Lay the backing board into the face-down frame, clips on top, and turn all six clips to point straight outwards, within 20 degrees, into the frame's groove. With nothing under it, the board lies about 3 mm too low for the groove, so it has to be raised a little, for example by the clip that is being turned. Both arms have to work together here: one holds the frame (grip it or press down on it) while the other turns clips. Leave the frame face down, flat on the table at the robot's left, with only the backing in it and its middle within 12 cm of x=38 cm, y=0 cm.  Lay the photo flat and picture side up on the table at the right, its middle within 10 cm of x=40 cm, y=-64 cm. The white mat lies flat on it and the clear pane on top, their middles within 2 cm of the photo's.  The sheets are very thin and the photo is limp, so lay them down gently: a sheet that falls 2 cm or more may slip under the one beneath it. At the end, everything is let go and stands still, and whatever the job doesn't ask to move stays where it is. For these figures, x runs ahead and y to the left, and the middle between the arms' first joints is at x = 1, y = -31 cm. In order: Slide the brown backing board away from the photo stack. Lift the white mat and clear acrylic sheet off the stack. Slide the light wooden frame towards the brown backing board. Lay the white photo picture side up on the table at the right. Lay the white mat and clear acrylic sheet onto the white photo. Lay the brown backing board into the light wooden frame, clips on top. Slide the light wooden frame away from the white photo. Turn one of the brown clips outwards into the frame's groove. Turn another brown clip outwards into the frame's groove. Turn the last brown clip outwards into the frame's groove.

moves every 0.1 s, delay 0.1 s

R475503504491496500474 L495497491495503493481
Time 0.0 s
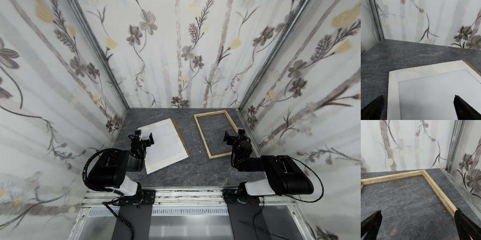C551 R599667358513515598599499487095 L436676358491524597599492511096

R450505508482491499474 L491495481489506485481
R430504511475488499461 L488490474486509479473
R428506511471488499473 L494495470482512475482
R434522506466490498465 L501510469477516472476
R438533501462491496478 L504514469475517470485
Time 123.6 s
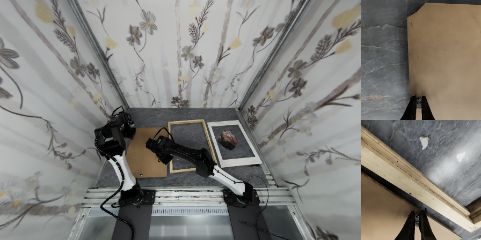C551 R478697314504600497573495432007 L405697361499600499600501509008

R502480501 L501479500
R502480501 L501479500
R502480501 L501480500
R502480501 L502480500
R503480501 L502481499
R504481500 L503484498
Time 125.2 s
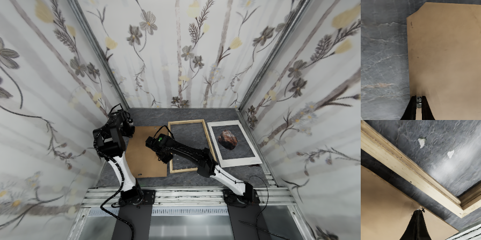C551 R478691314502600498573497432000 L405691360499600499600501509008

R500503500
R500503500
R500503500
R500503500
hold
R498499501
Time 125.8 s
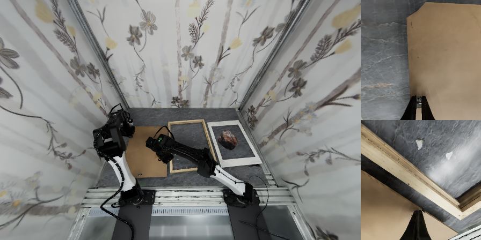C551 R479692314503600497573496432000 L405691360499600499600501509008

R498497501
R498498500
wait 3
R500496500
R501492499
R502492499500500500514 L501499500
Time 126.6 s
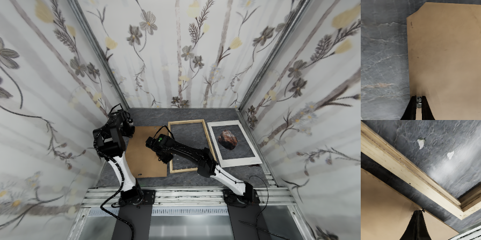C551 R478691314502600498573497432000 L405691360499600499600501509008

R505493498500500500506 L503498500
R506494497500500500505 L506497500
R507496498 L509497500
R504498499500500501505 L513498501
R503502499 L516499501
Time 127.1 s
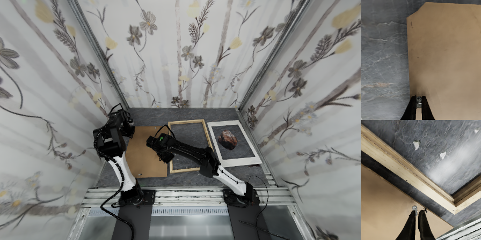C551 R480688313501600498573498432007 L406691361499600499600501508008

R504503499 L516502500
R504503499 L514506498
R503502499 L510507496
R503501500500500500506 L508510496
R503501500501500501506 L506510498
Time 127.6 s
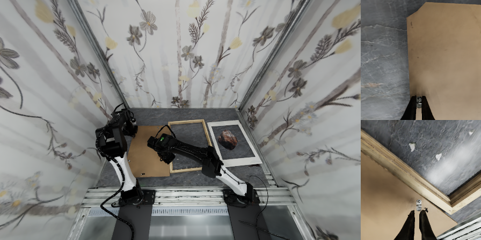C551 R481688313501600498573498432010 L411690361499600499600501508008

R504502499 L505509499
R504501500 L505509499
R502501500 L504511498
R502503500 L504512498
R502504500 L503511499
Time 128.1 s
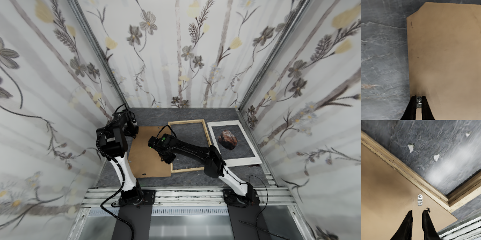C551 R482687312500600499573500432014 L412692361499600498600501509008

R502504500 L502509501
R502504500 L502508501
R502504500 L502507501
R501502500 L502507501
R501502500 L502507501
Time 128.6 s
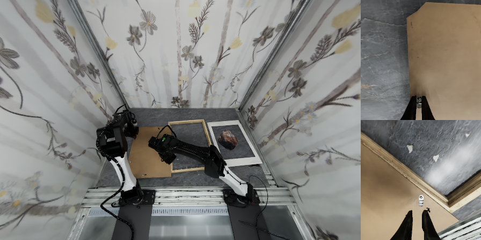C551 R483687312500600499573500432014 L412693360499600498600501509008

R501502500 L501506501
R501502500 L500504501
R501502500 L499502502
R501502500 L498501502
R501502500 L498501502
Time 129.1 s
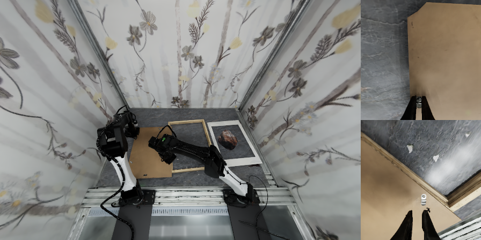C551 R483687312500600499573500432014 L413694360500600498600500509008

R501502500 L497501501
L497501501
L497501501
L497501501
L497500501
L497500501
L497500501
L498500501
L498500501
L498500501
L498501501
L498500501
L498500501
L498500501
L498500501
R501503500
R503506499
R504507499500500500505
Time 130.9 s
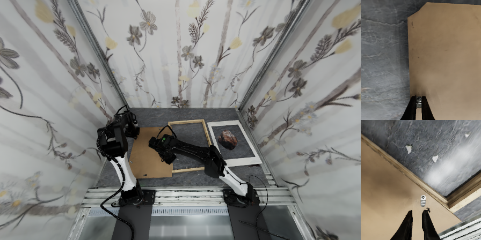C551 R483689312501600499573499432014 L413694360500600498600500509008

R502503499500500501505
R498497501501500503500
R496494502502500504500
R496494501502500504500
R496496501501500503500
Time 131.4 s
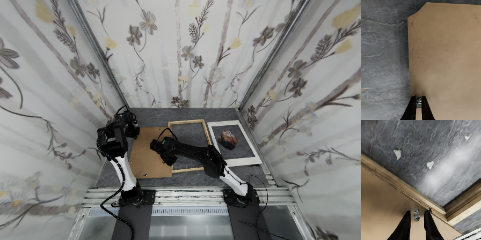C551 R485694311504600498573496432018 L413694360500600498600500509008

R496496501501500503500
R497497502501500503500
R498497501
R498497501
R498497500
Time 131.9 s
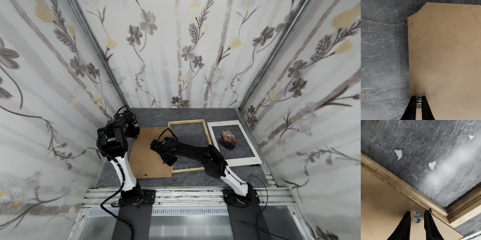C551 R485694311502600499573498432018 L413694360500600498600500509008

R498497500
R498497500
R499497500
R499497499
R499497499
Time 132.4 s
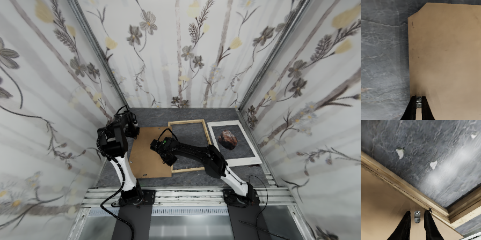C551 R484694311501600499573498432018 L413694360499600498600501509008

R499497500
R499497500
R499497500
R499497500
R499497500
R499497500
R499497500
R499497500
R499498500
R500498500
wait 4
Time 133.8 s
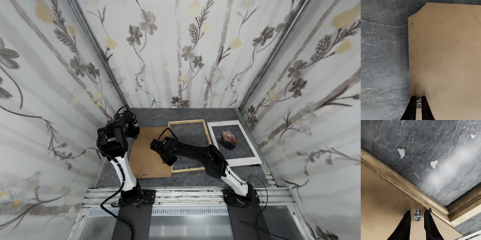C551 R484694312501600499573499432018 L413694361499600498600501509008

hold
R499501499
R499502498
R499504499
R499505500
R499507500
R499508500
R499510500
R500512500
R500513500
R501514499
R501514499500501499482
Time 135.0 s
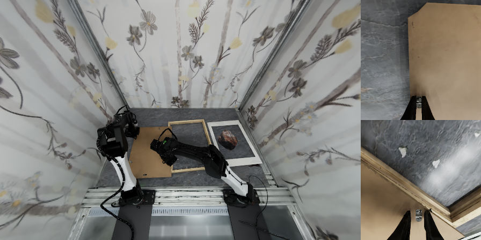C551 R484694312500600500573500432018 L413694361499600498600501509008

R502516499500501499482
R502515500500501498493
R500515501500501499493
R500515501500501499493
R500515500
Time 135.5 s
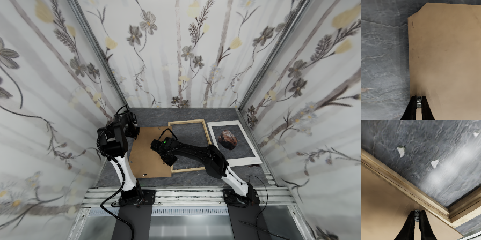C551 R484694311499600499573500432008 L413694361499600498600502509008

R500516500
R500517501
R501517500
R500500500500500500493
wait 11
R499500501 L500499499
R499498500 L500498499
R499497500 L500497499
R499495500 L501495500
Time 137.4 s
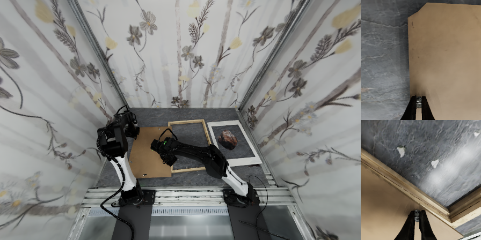C551 R484694311499600499573500432008 L413694361498600498600502509008

R499494500 L501495499
R500493500 L501495499
R500493500 L501495498
R500492500 L501494498
R500493500 L501495498
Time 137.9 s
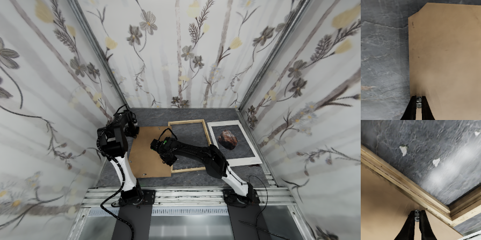C551 R484693311498600499573501432008 L412693361498600498600502509008

R500495500 L502496498
R500496500 L502497499
R500497501 L502497499
R500497501 L501497499
L500498499
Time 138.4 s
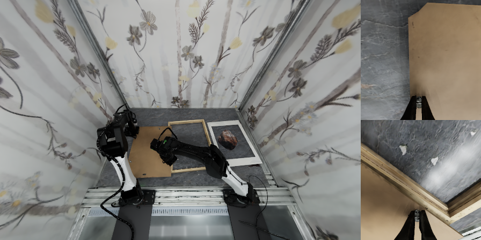C551 R484692311499600499573500432008 L413692361498600498600502509008

L500498499
L500498500
L500498500
L500498500
hold
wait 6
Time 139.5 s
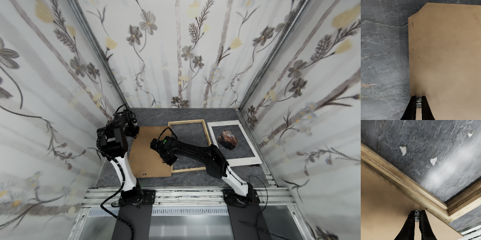C551 R484691311499600499573500432008 L413692361499600498600502509008

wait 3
R505500500 L505499500
R511498501 L510498501
R517497502 L516497502
R522494501 L523496502
R534490501499495499493 L532495500
R539490500499489499493 L537495499
R544491500499485499493 L540496497499498498492
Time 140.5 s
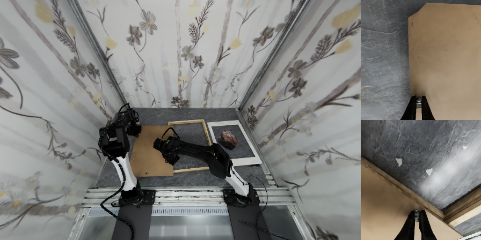C551 R489692313498600501574502432008 L418691363497600500600503508008

R545492499499483499493 L541497496499497498492
R545494498499482500493 L542498496498496498492
R545495497499481500493 L542499496498496499492
R545495497498480500493 L542500496498496499492
R544495497498480500493 L541500495499495499492
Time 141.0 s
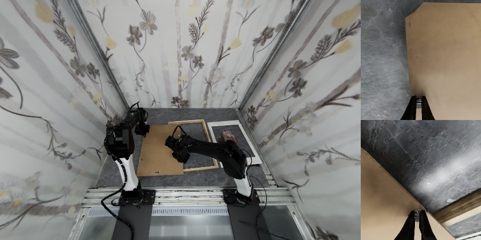C551 R505691314499600501584501446008 L434690363497600500600503507008

R544495496498480500493 L540499495499495499492
R544496495498480501493 L540499495498495499492
R543496495498479501493 L541499495498496499492
R543496495498479501493 L541499497498496500492
R542496495498479501493 L540499499499496500492
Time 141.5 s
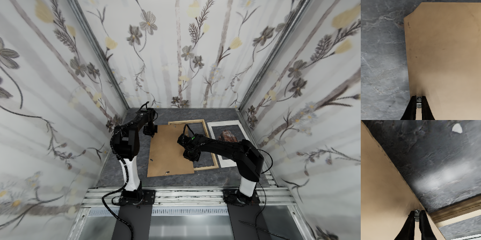C551 R523690316499600500593501463008 L449690362498600500600502509008

R541497494498479501493 L541498501499496500492
R541498494498479501493 L542501501499496499492
R540500493497479501493 L540503500498496499492
R530501491497483500493 L531507500497496499492
R526502489496484500493 L528509500497496499492
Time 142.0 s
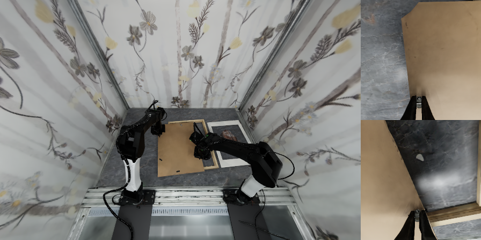C551 R539689318499600502598501482008 L463687362497600501599503511008

R523503488496485500493 L525510500497497499492
R523503488496486500493 L525510500496497499492
R519502488496489500493 L522510500496498499492
R516502488496489500493 L519510500496498499492
R515502487495488500493 L517510499496498499492
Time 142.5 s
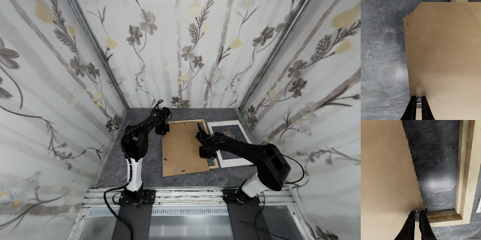C551 R546689319499600502600501494008 L470686362497600502599503513008

R515503487495488500493 L517510499496499499492
R514503486495490500493 L516510498496499500492
R514503485495489500493 L516511498496499500492
R513503485495488500493 L516511498496499499492
R513503485495488500493 L516511499497500499492
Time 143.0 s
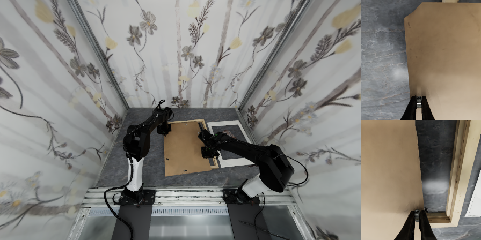C551 R549688320499600502600501505008 L473686363497600502599503514008

R510503485495491500493 L513511499496500500492
R508503485495493500493 L512511499496500500492
R506503485495495500493 L510511499496499500492
R506503485495497500493 L509511498496500499492
R506503485495498500493 L509511498497500499492
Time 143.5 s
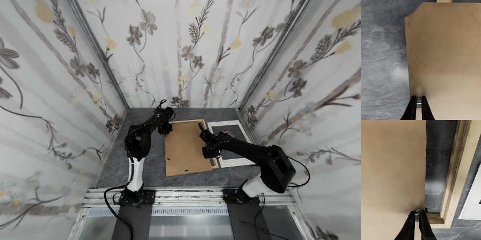C551 R551688320499600502599501513008 L475686363497600501599503514008

R506503485495498500493 L509511498497500499492
R505502487495498500493 L507510498497500500492
R503501491496499501493 L504506499
R501500495 L500502501
R499499497 L498499502
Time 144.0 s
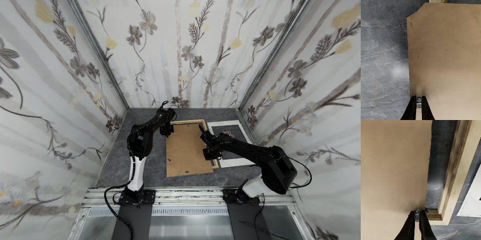C551 R552689317500600498599500515008 L477689362497600498599503513008

R498499498 L497499502
R498500498 L497499503
R499500498 L498500503
L498500503
L499500502
L500500502
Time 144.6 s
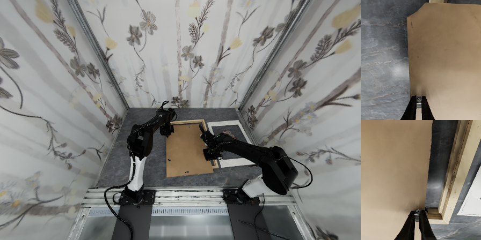C551 R552689316499600498599501515008 L477689361497600497599503513008

L500500502
L500500502
L500500502
L500500502
L500500502
L500500502
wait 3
R507498507499500499493 L508501509500500499492
R514496514499500498493 L515503516499500498492
R519495520498500497493 L520504522498500497492
R519494521498499496493 L518506519497499497492
R513496516497498497493 L510505511497499499492
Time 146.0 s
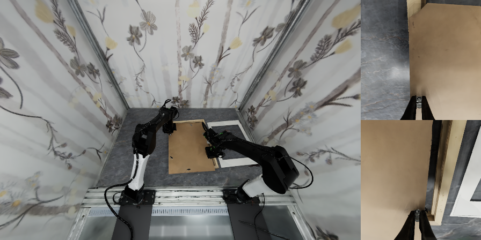C551 R557688320499600497599501512008 L483689368500600498599500512008

R511498513497497497493 L508505507496499500492
R511498511497497496493 L507505505496499500492
R510499510497497496493 L507505505496499500492
R509499508497497497493 L504506501496499500492
R507501506497498497493 L503506499496499500492
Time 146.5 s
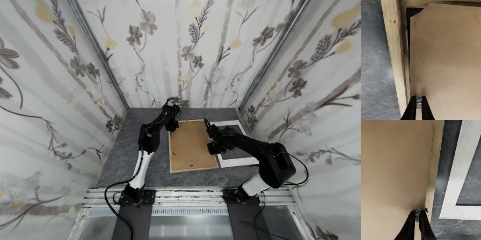C551 R561687325500600496599500512008 L487691373502600497599498513008

R507502506498498496493 L502507499497499500492
R505502506498498496493 L501507499497499500492
R504504505498498496493 L500509498497499500492
R504505504498499496493 L500510497497500500492
R503504504498499496493 L499509497
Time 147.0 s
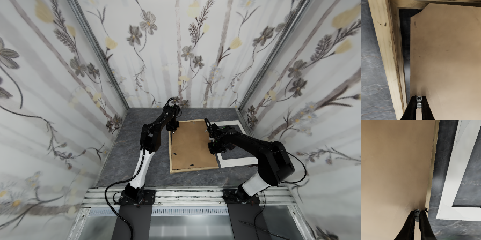C551 R562688326501600494599500513008 L489693374503600496599497513008

R503503504499499496493 L499507497
R503503504499499497493 L499506497
R503502504499499497493 L499506497
R503503504499499497493 L498506497
R502502504499499497493 L499506497
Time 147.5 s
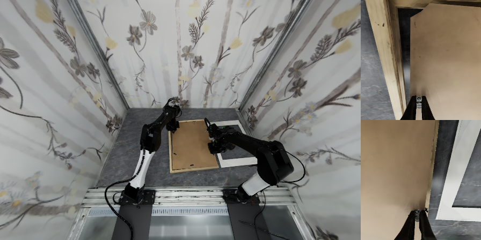C551 R562688326501600494599500513008 L489693374503600496599497513008

R502501502500499497493 L499505497
R502500501 L500503496
R503500501 L499502496
R503499501 L498501496
R503500500 L498501496
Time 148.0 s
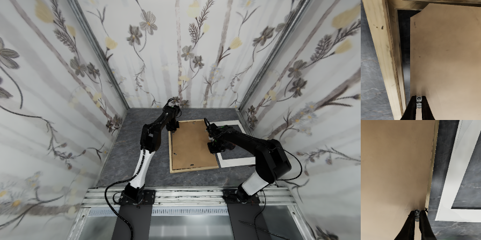C551 R562689327502600493599499513008 L489694374504600495599497513008

R502500500 L498501496
L498501496
L498501496
L498501496
L499501497
L499501497
L499501497
L498501498
L498501498
L499501498
L499501498
L499500498
L498500498
L499500498
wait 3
R498500503 L496500501
R496500505 L494500504
R495500506 L494500504
R493500508 L493499507
R491499510 L491497510
R490499510 L491497511
R490499510 L490497510
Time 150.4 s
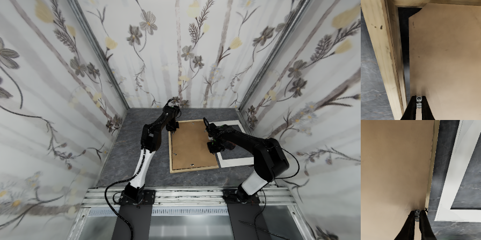C551 R562689328504600492599497514008 L488695374503600493599498513008

R490500509 L490497510
R491502508 L491497509502500501492
R491505507502501502493 L492498509
R492507506502501503493 L493498508503499502492
R493510506502501504493 L494499508503499502492
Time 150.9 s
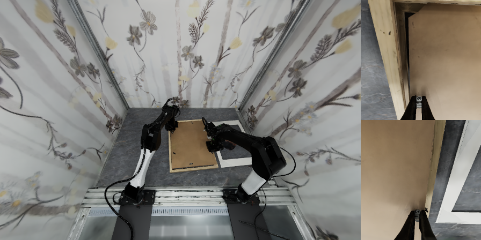C551 R560689329504600492599497515008 L486696375503600493599498513008

R493510505502501504493 L494499507503500502492
R493512505502501504493 L494499507503500503492
R493513504502501505493 L494500506503499503492
R493512503502501504493 L495500505503499503492
R493513502501501505493 L495501504503500503492
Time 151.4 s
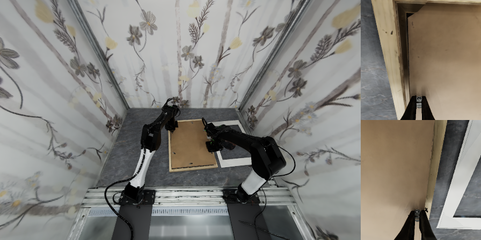C551 R560691330503600495599497515008 L486696376502600495599499513008

R494513500501501505493 L496502503503500503492
R494511499500501505493 L496501502502500503492
R493511498500501505493 L496500501502500503492
R493511498499501505493 L495500500502499503492
R493511497499501505493 L496501500502499503492
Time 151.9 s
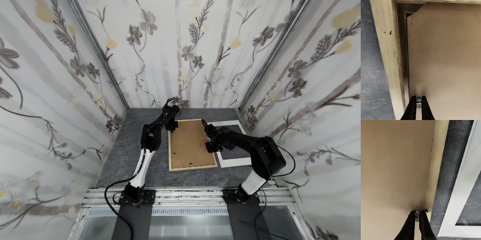C551 R560694331503600498599497515008 L486697377501600497599499513008

R500500500500500500493 L500500500500500500492
R500500500 L500500500
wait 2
R498499500 L500499500
R498498500 L500498499
R498498499 L500498499
R498497499 L499497499
R497497499 L498497498
R496497499 L497497498
R495497499 L496498498
R494497499 L494498498
R493497499 L493497498
R491497499 L491496498
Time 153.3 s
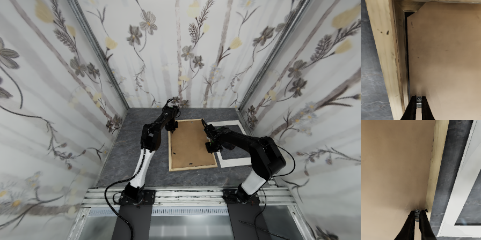C551 R560694331504600499599496516008 L486698377502600497599499513008

R491497500 L491495498
R492497501 L492496498
R493497501 L493496499
R494498502 L493496499
R494498502 L493496499
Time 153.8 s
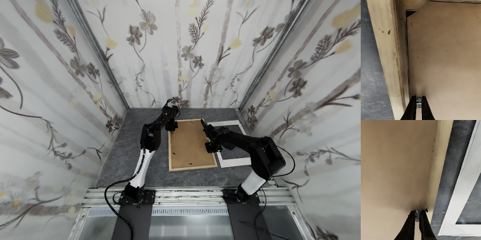C551 R560694330505600498599496516008 L485698377502600497599499512008

R494498502 L494496499
R495498501 L496496500
R496499502 L497496500
R497499502 L498497501
R497499502 L498497501
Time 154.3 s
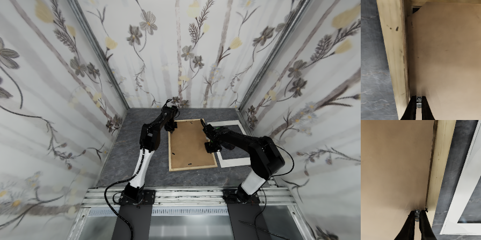C551 R559693330504600497599496515008 L484698376502600496599499513008

R498499502 L499497502
R499499502 L499497502
R499499502 L499497502
R499499502 L500497502
R499499502 L500497502
R499499502 L500497502
R499499502 L500497502
R500499502 L500497502
R500499502 L500498502
L501498503
L501498503
L501499502
L501498502
L501499502
L502499502
L502499502
L502499502
R500501500 L502500502
R500503500500500502493 L502500502502500500492
R500505500 L502500502
R500506499499500502493 L502501502502500501492
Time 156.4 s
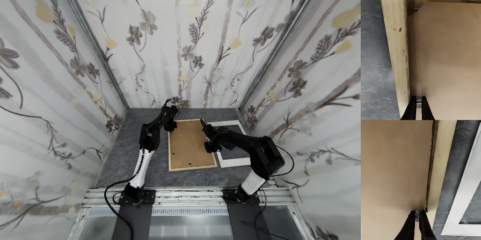C551 R558693331503600498599497515008 L483697376501600496599500513008

R501508498499500503493 L502502500
R501510496498500503493 L502504499501500502492
R501511496498500503493 L503505499
R501511495497500504493 L503505499
R500511495497500504493 L502505500
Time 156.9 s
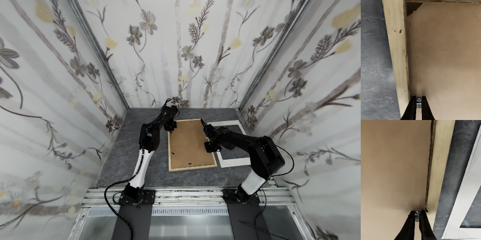C551 R558694332502600499599498514008 L483696377499600498599501513008

R500511494496500504493 L501505500500499502492
R499511494496500504493 L500505500
R498511494497499503493 L500506500
R498512494496500503493 L499507501
R498512494496499503493 L499508501
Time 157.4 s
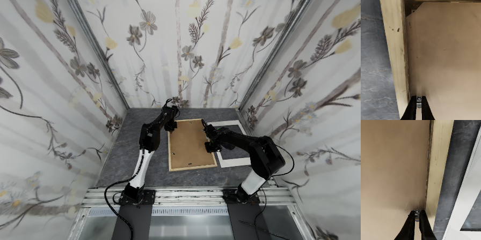C551 R559695332501600500599499514008 L483697376498600498599502513008

R498511494496499503493 L499507501
R498511493496499503493 L500507500
R498510493496500503493 L500506500
R498510493496500503493 L500506500
R498508493496500502493 L500506500
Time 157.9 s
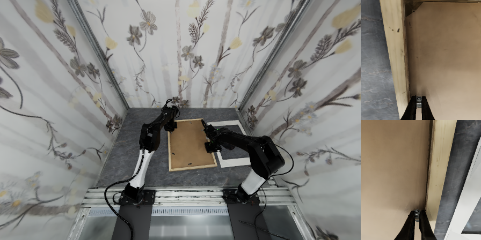C551 R558696332500600500599500514008 L483697377497600499599503513008

R499506493496499502493 L501505500
R499504493497499501493 L502505500
R499504493497500501493 L502505500
R500504493497500501493 L503505500
R500504493497500500493 L503505500
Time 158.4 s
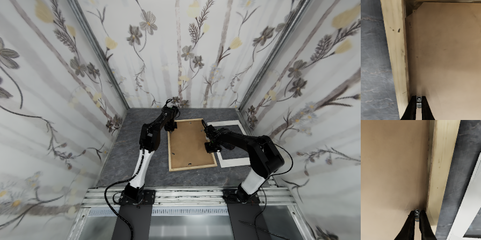C551 R558697332499600500599501514008 L483697377496600499599504513008

R500500500500500500493 L500500500500500500492
R500500500 L500500500
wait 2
R500502499 L500500500500500500514
R501504499 L500500500500500500505
R501504499 L500491497
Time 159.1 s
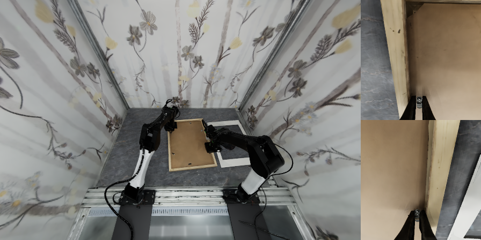C551 R558697332498600499599502513008 L483697377496600500599504514013

R501504498 L500483491
R501503498 L499482474496501498511
R502504499 L498481460496502496511
R502503499 L497480460496501497507
R502503499 L495479460497501497514
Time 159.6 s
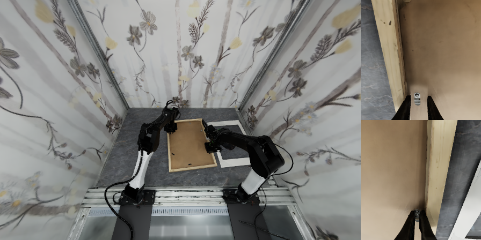C551 R558697332497600499599503513008 L482697372495600500599505512023

R504504499 L496481465499501496513
R505504500 L494484460498501497507
R506504500500501497493 L492486463497501498509
R506503500500500497493 L493489467496500498509
R506503500500500497493 L498491473497501497505
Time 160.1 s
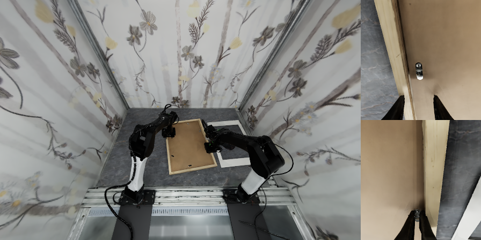C551 R557697332495600499599505514008 L479695359496600499599504511042

R506503500500500497493 L503489480500501496500
R506503500500500496493 L505486487501501495500
R506504500500500496493 L506487492501500495500
R506504500500500496493 L507490495501500495500
R506503500500500497493 L507494493500500495500
